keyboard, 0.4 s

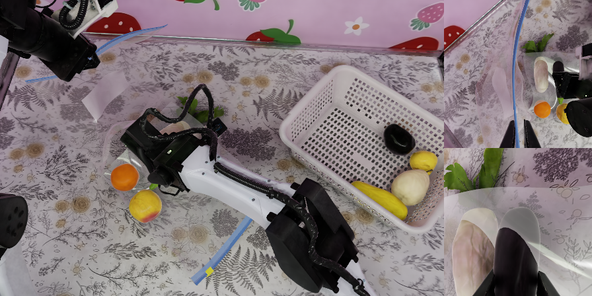R -68 794 409, 4 83 56, 66 40 -64, 36. L -205 528 447, 31 87 39, 72 5 -69, 8. Camera 839, 2 88 48, 100 -2 0

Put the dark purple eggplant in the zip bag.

R> x36 L> x8
